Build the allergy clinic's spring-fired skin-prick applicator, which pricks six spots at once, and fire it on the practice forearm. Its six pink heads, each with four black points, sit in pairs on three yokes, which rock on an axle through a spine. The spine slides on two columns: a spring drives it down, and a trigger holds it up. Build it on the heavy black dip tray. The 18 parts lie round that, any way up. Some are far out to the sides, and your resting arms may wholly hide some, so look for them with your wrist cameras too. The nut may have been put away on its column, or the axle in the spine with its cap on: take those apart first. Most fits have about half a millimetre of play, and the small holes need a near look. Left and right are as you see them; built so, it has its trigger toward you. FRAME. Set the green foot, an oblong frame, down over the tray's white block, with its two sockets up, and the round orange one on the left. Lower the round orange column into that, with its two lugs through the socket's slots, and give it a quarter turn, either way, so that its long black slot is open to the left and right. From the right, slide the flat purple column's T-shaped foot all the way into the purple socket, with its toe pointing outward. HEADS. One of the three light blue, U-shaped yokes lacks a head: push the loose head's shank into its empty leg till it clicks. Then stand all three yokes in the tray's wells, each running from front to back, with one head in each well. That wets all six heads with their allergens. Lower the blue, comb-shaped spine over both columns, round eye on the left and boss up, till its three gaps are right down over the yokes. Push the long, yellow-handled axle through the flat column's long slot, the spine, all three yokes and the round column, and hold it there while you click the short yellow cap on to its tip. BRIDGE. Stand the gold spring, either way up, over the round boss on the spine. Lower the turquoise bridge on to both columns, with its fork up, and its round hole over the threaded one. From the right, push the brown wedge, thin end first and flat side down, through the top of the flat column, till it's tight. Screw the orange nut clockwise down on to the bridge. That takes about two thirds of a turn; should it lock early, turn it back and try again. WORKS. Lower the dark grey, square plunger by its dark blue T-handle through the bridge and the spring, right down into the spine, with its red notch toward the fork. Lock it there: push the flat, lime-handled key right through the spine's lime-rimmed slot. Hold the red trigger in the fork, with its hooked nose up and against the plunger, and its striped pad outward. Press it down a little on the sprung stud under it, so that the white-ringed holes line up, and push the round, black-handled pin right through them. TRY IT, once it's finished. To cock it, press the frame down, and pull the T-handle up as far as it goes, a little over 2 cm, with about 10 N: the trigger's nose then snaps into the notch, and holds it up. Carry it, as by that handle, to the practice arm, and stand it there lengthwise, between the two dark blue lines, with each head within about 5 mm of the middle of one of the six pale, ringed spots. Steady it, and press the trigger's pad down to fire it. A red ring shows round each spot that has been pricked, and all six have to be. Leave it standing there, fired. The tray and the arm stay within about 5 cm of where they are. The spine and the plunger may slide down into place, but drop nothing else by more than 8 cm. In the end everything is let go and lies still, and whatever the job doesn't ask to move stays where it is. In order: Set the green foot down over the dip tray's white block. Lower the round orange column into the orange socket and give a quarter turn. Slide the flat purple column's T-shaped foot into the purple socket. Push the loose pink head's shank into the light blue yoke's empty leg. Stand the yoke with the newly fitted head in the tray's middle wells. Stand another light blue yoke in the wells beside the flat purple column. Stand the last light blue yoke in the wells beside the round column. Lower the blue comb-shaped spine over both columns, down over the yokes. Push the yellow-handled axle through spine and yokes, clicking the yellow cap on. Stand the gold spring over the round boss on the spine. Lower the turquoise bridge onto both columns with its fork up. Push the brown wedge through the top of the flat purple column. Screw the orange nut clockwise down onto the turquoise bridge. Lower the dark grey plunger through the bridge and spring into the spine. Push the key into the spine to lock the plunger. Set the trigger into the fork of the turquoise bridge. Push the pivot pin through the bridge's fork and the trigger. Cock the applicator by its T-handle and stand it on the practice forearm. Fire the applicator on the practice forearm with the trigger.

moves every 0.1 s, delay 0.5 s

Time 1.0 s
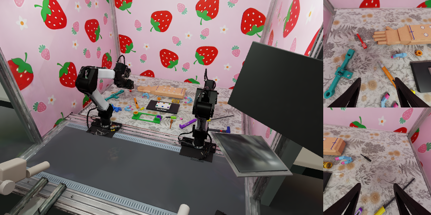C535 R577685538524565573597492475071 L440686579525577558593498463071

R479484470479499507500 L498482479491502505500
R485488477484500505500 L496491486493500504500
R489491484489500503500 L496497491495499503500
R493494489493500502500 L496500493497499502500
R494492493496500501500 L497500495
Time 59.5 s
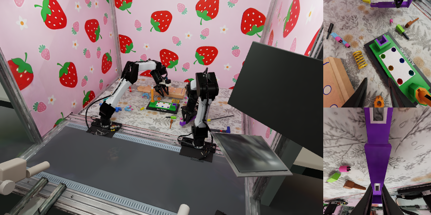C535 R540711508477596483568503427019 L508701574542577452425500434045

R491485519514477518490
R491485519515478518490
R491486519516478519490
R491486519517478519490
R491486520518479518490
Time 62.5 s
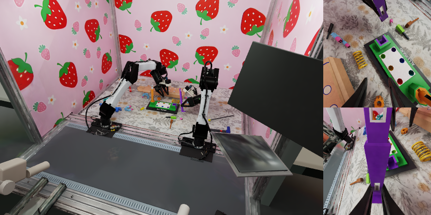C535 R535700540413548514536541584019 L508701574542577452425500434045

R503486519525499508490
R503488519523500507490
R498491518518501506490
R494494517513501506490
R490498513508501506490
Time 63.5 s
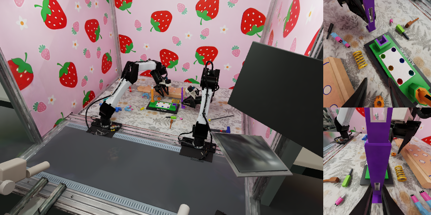C535 R537700549409532527528498596019 L508701574542577452425500434045

R489495498500498507490
R489495497499498507490
R491494498500499506490
R494493499500499506490
R495492500500499506490
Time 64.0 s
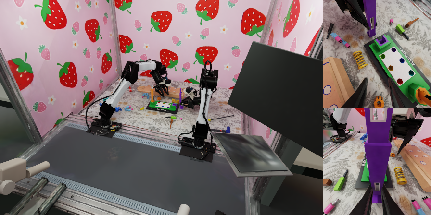C535 R534702551409531529529496596019 L508701574542577452425500434045

R496490501501499506490
R496490501501499506490
R496490501501499506490
R496491501501499505490
R497494501500499504490
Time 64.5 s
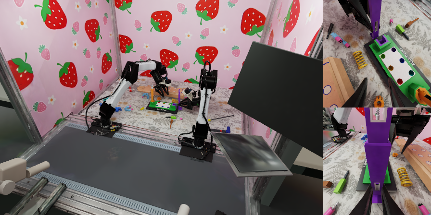C535 R532704550409531527528497596019 L508701574542577452425500434045

R499496501
R500498501
hold
hold
hold
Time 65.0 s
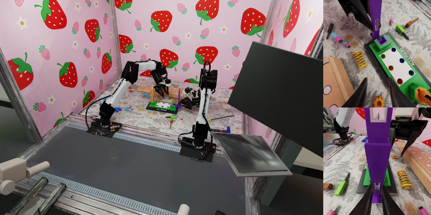C535 R531702550408527527527498596019 L508701574542577452425500434045

hold
hold
hold
R500501502
R499501504501501498490
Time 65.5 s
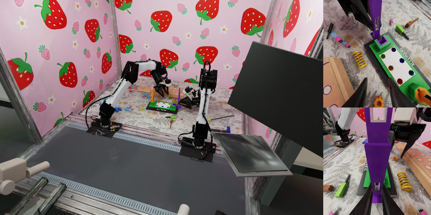C535 R531701550407525527527498596019 L508701574542577452425500434045

R498501503
R496502501500500499490
R497502499
R497502498
R498503498
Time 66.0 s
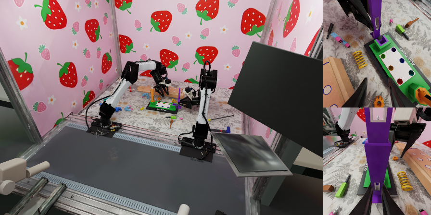C535 R531701550407525527527499596019 L508701574542577452425500434045

R498503498
R498503498
R498503498
R498503497
R498504497
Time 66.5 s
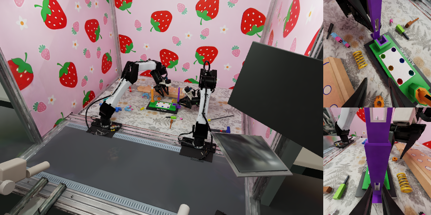C535 R530701551407525526527499596019 L508701574542577452425500434045

R499503498
hold
R500500501
hold
R499500500
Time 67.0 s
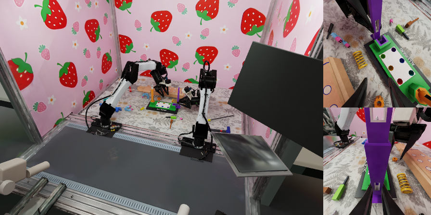C535 R529702551407525526527499596019 L508701574542577452425500434045

hold
hold
R499498501
R499498501
R499498501
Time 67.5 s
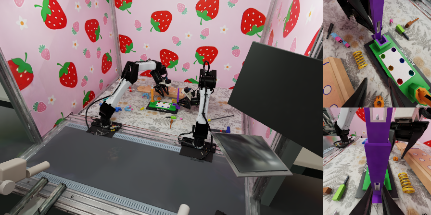C535 R529702551407526526527500596019 L508701574542577452425500434045

R499497501
R500498501
R499499501
hold
hold
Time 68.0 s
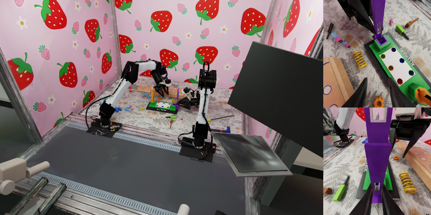C535 R529703550407526526527500596019 L508701574542577452425500434045

hold
R499499500
hold
R499500500
hold
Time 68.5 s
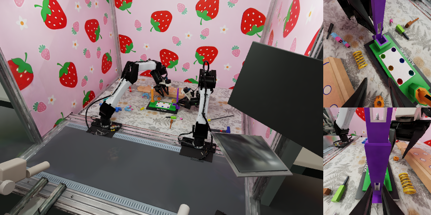C535 R528702551407526526527500596019 L508701574542577452425500434045

R499501501
hold
hold
R499501500
hold
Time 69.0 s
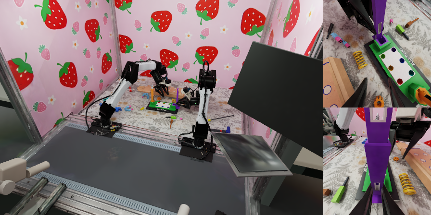C535 R528702551407526526527499596019 L508701574542577452425500434045

R499501500
hold
R499501500
R499500502500501500490
R499499504
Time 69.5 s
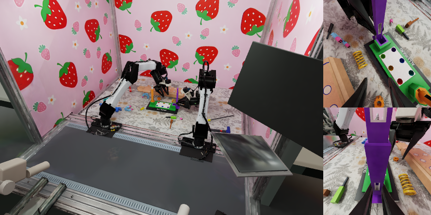C535 R528702551407526526527499596019 L508701574542577452425500434045

R496499505501501499490
R494498505
R494498505
R494498505
R494498505
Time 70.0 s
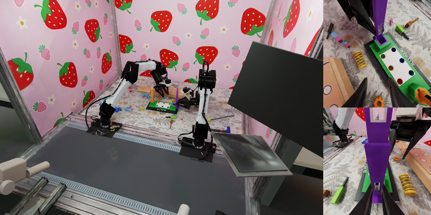C535 R527702551407526527528500596019 L508701574542577452425500434045

R494498505
R494499503
R494499502
R494499501501500500490
R495499502
